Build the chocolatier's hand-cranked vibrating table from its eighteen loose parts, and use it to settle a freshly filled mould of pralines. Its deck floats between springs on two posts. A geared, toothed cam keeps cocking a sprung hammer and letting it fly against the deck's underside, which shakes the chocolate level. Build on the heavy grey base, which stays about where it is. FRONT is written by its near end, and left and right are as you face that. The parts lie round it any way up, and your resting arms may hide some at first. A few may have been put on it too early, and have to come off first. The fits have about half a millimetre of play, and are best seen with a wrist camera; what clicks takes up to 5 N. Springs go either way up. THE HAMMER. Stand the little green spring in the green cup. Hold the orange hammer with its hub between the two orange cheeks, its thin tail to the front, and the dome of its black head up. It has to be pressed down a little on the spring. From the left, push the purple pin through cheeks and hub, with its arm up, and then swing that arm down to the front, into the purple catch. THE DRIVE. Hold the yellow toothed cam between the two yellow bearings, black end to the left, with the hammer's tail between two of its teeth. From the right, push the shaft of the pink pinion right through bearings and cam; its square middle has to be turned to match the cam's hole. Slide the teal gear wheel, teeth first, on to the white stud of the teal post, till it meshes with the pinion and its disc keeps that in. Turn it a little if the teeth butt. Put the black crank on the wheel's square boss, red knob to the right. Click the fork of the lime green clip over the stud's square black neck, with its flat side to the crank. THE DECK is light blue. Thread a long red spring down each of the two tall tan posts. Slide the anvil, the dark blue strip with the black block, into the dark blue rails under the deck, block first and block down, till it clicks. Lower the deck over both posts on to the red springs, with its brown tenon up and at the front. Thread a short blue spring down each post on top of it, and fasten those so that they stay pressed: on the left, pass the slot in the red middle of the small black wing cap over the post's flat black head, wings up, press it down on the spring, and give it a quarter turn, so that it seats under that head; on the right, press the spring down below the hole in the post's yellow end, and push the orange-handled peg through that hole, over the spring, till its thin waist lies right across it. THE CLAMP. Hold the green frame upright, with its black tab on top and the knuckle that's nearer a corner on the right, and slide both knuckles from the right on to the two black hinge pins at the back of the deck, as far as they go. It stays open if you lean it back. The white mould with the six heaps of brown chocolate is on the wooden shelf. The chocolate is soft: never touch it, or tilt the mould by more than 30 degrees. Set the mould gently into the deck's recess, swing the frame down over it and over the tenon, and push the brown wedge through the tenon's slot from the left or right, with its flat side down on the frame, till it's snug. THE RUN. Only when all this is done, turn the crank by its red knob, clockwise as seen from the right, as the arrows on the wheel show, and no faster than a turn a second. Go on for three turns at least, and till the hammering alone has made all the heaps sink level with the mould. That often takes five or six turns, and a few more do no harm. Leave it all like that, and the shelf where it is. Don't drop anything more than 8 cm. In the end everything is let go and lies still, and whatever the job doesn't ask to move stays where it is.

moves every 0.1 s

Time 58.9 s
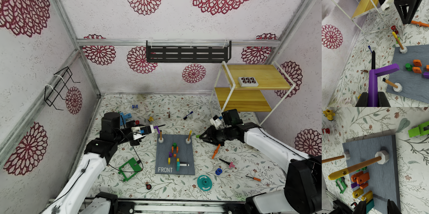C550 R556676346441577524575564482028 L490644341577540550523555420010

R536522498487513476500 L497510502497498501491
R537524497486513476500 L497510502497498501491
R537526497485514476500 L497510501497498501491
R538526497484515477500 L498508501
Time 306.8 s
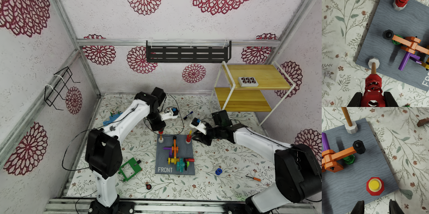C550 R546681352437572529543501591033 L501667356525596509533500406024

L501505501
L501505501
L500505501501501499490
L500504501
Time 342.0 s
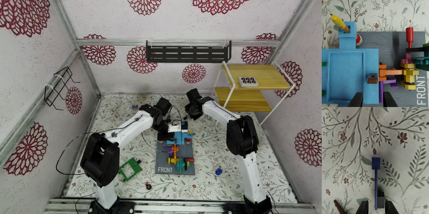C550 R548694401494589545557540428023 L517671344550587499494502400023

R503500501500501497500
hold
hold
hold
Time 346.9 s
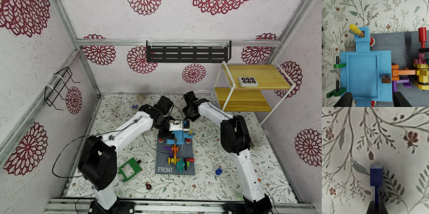C550 R547702403496591542562535430004 L518665348550586514492520402047

R489450487507476498497 L502456519533505498500
R489451482507473497497 L501462518532504499500
R489457479506471496497 L502469518532504499500
R488462477505470496497 L501472518532504499500
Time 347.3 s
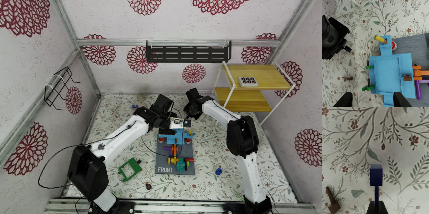C550 R547691399492590544577534446004 L520656352553578533488546412047

R487464476505469496497 L502474519533504499500
R486464475505469496497 L502475519533504498500
R486463474505468495497 L503475519534504498500
R485462473505468495497 L503474519534504498500
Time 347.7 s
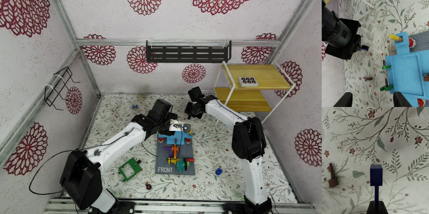C550 R545684395486589543590529469004 L520654356556568548484566426047

R486463472504468495497 L503472519535504497500
R487464471504468496497 L503470518535503496500
R488466470503468496497 L502469518536503496500
R488467469503468496497 L502467518536503496500
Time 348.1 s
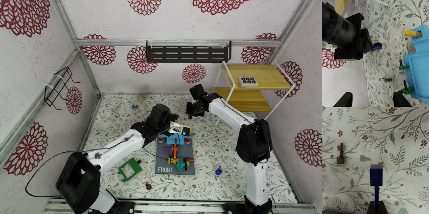C550 R544677389481589541597523495004 L521654360559554560481582446047

R488466468503468496497 L502468516536504496500
R487466468504468496497 L502468515536504495500
R487464469504468496497 L502471514537504495500
R487462469505468496497 L502473514537504495500
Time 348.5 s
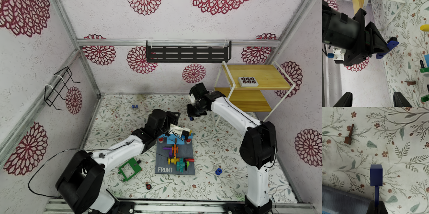C550 R543672383478591535597516521004 L523651362565534568480594471047

R487460470505468497497 L501477515536503496500
R487457471505468498497 L500482514535503496500
R487457472505469499497 L499482511532503496500
R488459473505472499497 L498481508529503496500
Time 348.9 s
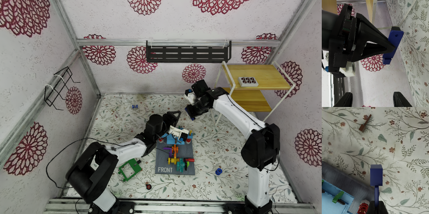C550 R541665378475592531589509545004 L524653367568516572481598496047

R489465474504475500497 L498478505525502496500
R489468476504479500497 L497482502519501497500
R490471479504482501497 L496488500514500498500
R490471481504484502497 L495495500509500500500
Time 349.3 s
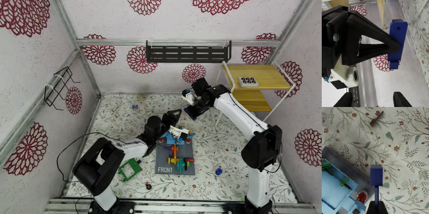C550 R541661374474593528581505559004 L525650369570504572483598511047

R490471483504485503497 L494500500506499501500
R490472485504487504497 L493501500505499501500
R489472487505488504497 L494500499504499500500
R489473488505489504497 L494500499504499499500
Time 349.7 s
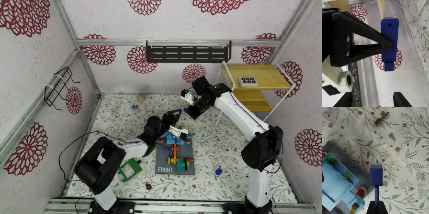C550 R540659373474593527575502566004 L525651369570504572482598513047

R488473489505490505497 L494499499504499499500
R489476490505492505497 L494499498503499499500
R490479490504493505497 L494499498503499499500
R490480489503494505497 L495498499503499499500
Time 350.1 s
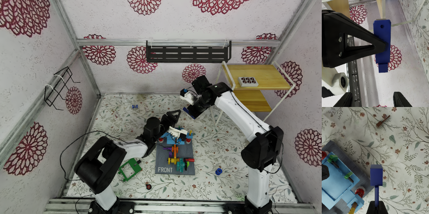C550 R540657373473592528573501568004 L524652369569503572482597513047

R491480489503495506497 L497496500
R491480489503495506497 L499496500
R492482491502496505497
R494491494501497503497
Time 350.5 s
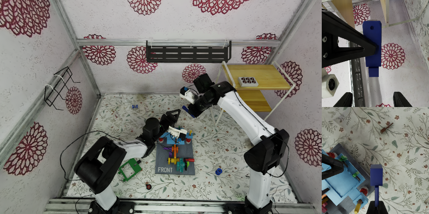C550 R538651371468590530570501571004 L523650369569500572483597516047

R497501497
R499505500
R500506501
R501505501
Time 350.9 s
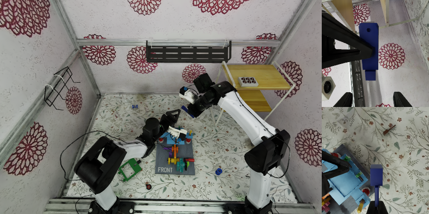C550 R537651370467590529569502572004 L523650369569500572483597516047

R501505501
R501505501
R501505501
R501505501
R501505501
R501505501
R501504501
R501504501
R501503501
R501502501
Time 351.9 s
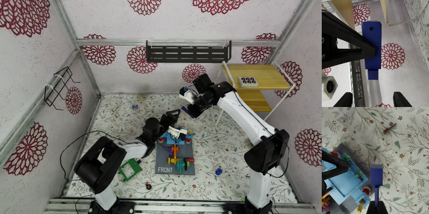C550 R537652370468590529569502572004 L523650369569500572483597516047

hold
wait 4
L505501505500500501500
L510501510500500502500
L510500510
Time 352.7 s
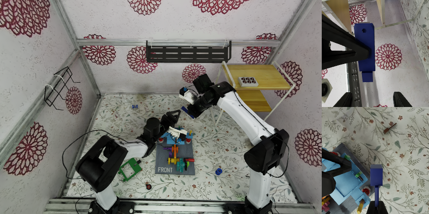C550 R537652370468590528569502572004 L524653370569503572481597514047

L511494513
L511490512503500500500
L512489512504500500500
L510491511503500500500
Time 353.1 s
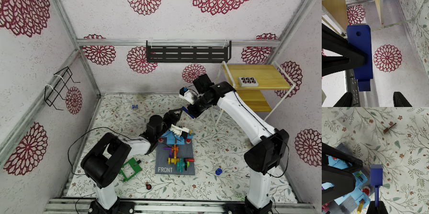C550 R537652370468590528570502572004 L527653373569504572480597514047

L509491509
L509490509503500499500
L509489509503500499500
L509489509503500499500
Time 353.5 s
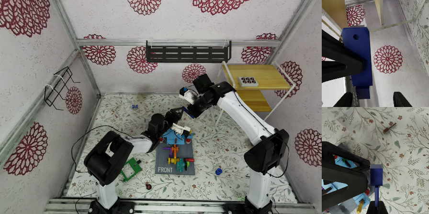C550 R537652370468590529570502572004 L529653375570504572480597514047

L507489507503500499500
L505489505503500499500
L504490504503500499500
L504490503503500499500
L504490503503500499500
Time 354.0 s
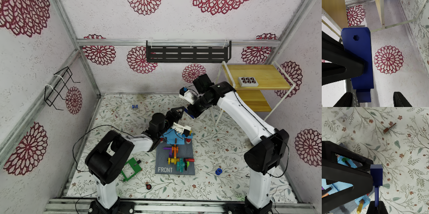C550 R537652370468590529570502572004 L530653376570503572480597515047

L504490503503500499500
L503491503
L502494502
L501498501
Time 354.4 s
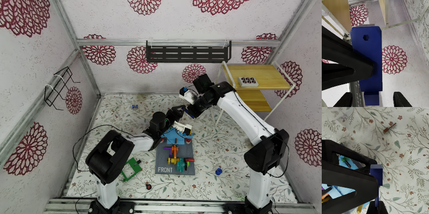C550 R537652370468590529570502572004 L530651376570501572480597517047

hold
hold
hold
L500498500
L500498500
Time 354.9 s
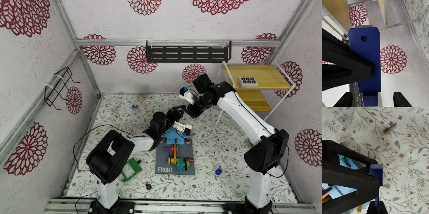C550 R537652370468590529570502572004 L531651376570502572480597517047

L500498500500500499460
L500498500500500499460
L500498500500500499473
L499500500500500500485
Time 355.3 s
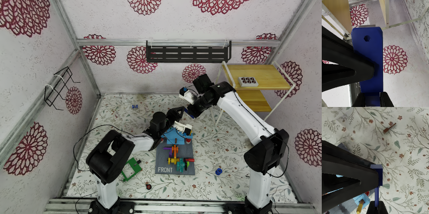C550 R537652370468590529569502572004 L531651376570501572481597517016

L499500500500500500485
L500500500500500500485
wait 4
R500499500500500500514
R500499500500500500512
R500500500500500500509
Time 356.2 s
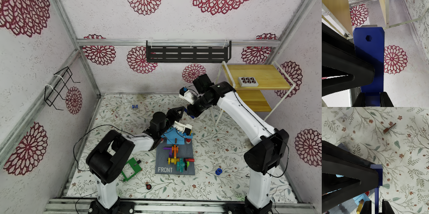C550 R537652370468590529569502572016 L531651376570501572481597517015

R500499500
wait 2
R503493498
R507486497
R510477494
R512472490
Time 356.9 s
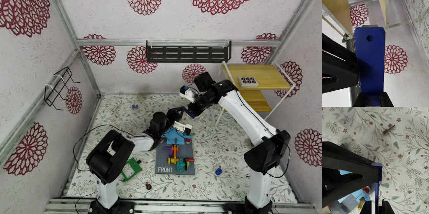C550 R538648370467590530569501572016 L531651376570501572481597517015

R513476490
R512482488
R508490490
R505496491
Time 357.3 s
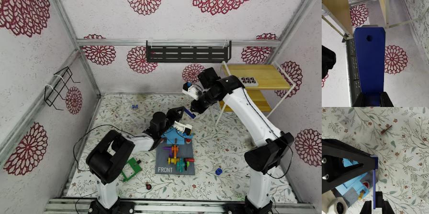C550 R540643368468590530570501572016 L531651376570501572481597517015

R504498494
R503498496
R502497496
R502497497
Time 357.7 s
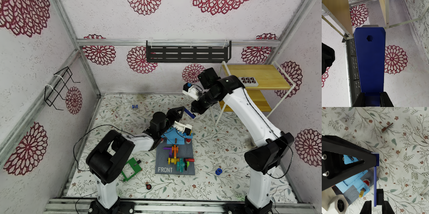C550 R541643367468590529570501572016 L531651376570501572481597517015

R501497497
R501496498
R500497499
R500497499
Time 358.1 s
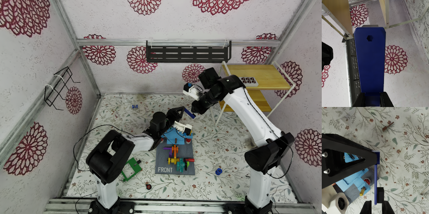C550 R541643367468591528569502572016 L531651376570501572481597517015

R500497500
R500498500
R500498500
hold
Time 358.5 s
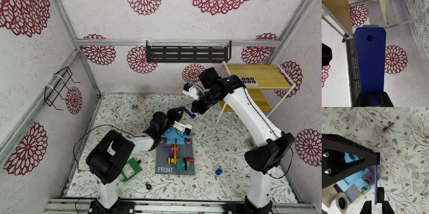C550 R541642367468590528569502572016 L531651376570501572481597517015

hold
R507497493502502501500 L490500491497497500490
R514494487504503502500 L480499483494493500490
R523493477504504503500 L472497473491490499490
R526489475505504504500 L469487468491489496490
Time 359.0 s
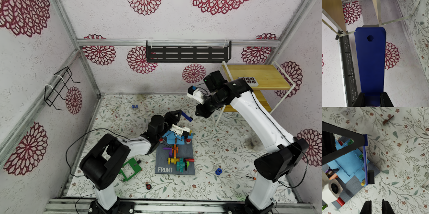C550 R546642360468590529571502571016 L526652371565507575478597511015

R523491478505503503500 L473484472492489495490
R521496478504503503500 L476491477490488494490
R522501476502503502500 L480501480488487495490
R524503473501503501500 L481508481487487495490
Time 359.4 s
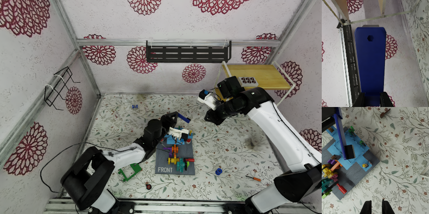C550 R555639351467589533574502568016 L520647364558509581482598503015

R525500472502503501500 L483509483486486495490
R525500471502502501500 L484508485486485494490
R525502471501502501500 L486507486486484494490
R526503470500502501500 L486507486486484494490
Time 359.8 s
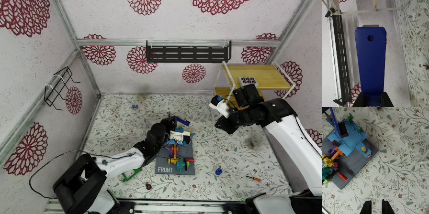C550 R564637341468587537576501565016 L518650359549517586485598488015

R527504468499502501500 L485506487487483493490
R525505468499501501500 L485502488488483493490
R526505467499501501500 L486498487488482491490
R526505467499501501500 L487494485487480489490
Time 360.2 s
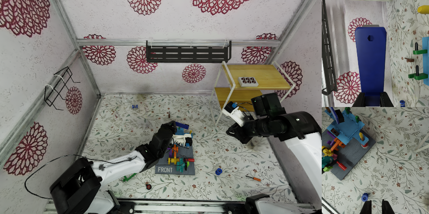C550 R573636331468585542579500561016 L517653355537528589490596474015

R522506474499501500500 L487493483486479488490
R516506482499500499500 L486495481485478488490
R506508490 L484498481484477489490
R502511495497498499500 L483502480483477489490
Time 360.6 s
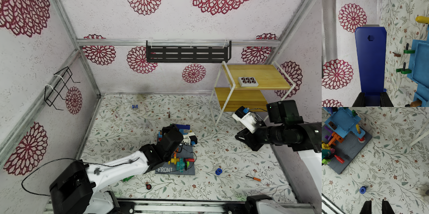C550 R579634326469584545580498560016 L517652349525538589505591460015

R499511498496499500500 L482503479482477490490
R499510498496499500500 L482507479481477491490
R499508499497500500500 L482512478480477492490
R499508499497500500500 L483517476479477493490
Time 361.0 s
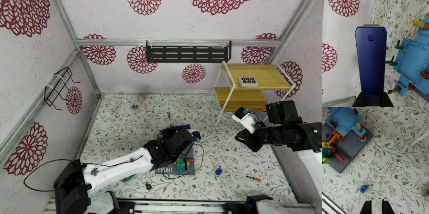C550 R579636325469584543580499560016 L516651344514551585524581447015

R500507499 L481518475479477494490
R499505500 L480516474479477495490
R499503500 L480513474479477495490
R499502501 L480513472479477494490
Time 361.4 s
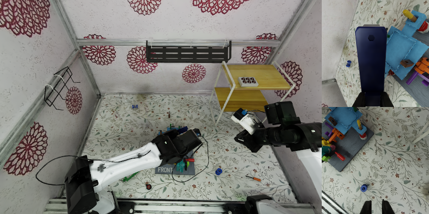C550 R579637325469585542580499560016 L514653338502566575541568439015

L481514471478477494490
L481514470478477495490
L482512470478477495490
L483511470478478495490
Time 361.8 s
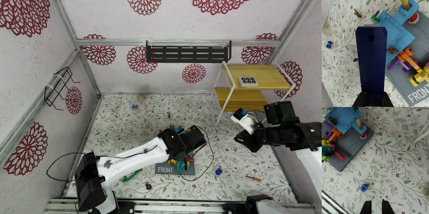C550 R579637325469585542580500560016 L513656332494579561559552438015

L484510470478478494490
L485509470478478494490
L486509470478478495490
L485508472478478495490
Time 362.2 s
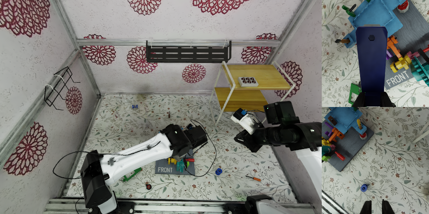C550 R579637325469585542580500560016 L512657325493589544574534442015

L485508472478478495490
L485507472478478495490
L487506471478478495490
L488506471478479495490
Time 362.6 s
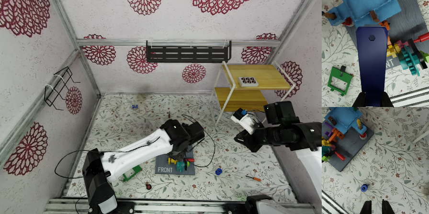C550 R579637325469585542580500560016 L511659320494597526587517454015

L491508475479479495490
L495509479480480494490
L502518488482482495490
L508527496484484495490
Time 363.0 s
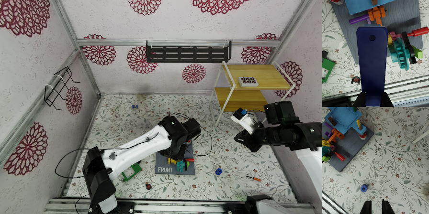C550 R579637325469585542580500560016 L513662317500600509595503469015

L512536503487487497490
L511540506489490499490
L509537506491492500490
L503525503493494501490
